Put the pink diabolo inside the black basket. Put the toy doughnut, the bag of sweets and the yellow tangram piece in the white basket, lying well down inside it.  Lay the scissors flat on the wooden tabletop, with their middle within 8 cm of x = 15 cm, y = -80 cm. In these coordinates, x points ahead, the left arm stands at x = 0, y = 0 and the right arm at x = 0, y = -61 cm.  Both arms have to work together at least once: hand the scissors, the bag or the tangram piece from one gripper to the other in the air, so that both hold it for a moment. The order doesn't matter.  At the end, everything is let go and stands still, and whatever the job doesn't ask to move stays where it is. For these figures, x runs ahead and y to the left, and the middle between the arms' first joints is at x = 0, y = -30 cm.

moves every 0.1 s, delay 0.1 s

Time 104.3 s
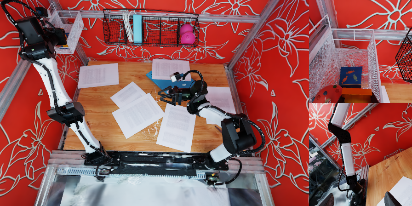C561 R511667350401495488487558580060 L393628419495534594600500506029

L495507502
L495507502
L496507502
L496506502
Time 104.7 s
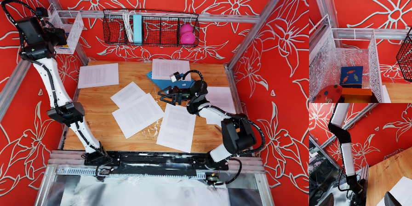C561 R511667350401495488487558580060 L392629419494534594600501506029

L497504501
L498503501
L499502500
hold
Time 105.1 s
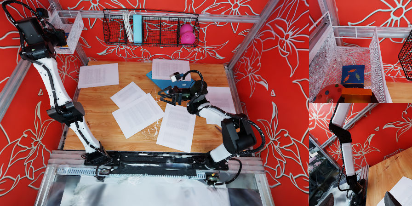C561 R511667350401495488487558580060 L392630420494535593600501506029

hold
L501498499
L501497499
L501498499
